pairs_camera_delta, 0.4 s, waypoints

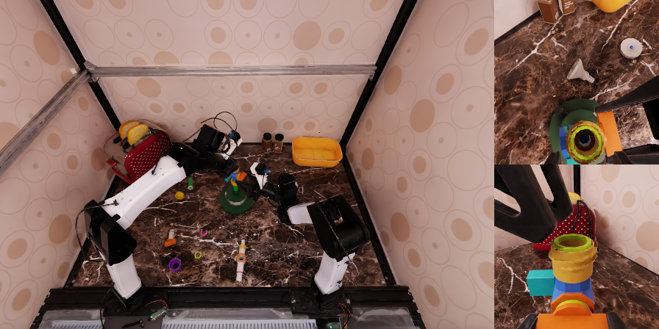R -17 51 862, -86 -38 33, 50 -65 57, 45. L -56 1 808, 44 8 89, 76 50 -42, 35. Camera 878, 1 -64 -77

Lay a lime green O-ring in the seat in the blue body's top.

R: position x=+0 y=+0 z=+0 grip=-12 | L: position x=-1 y=-2 z=-4 rotation rx=+0.5 ry=+0.3 rz=-0.1 grip=+1
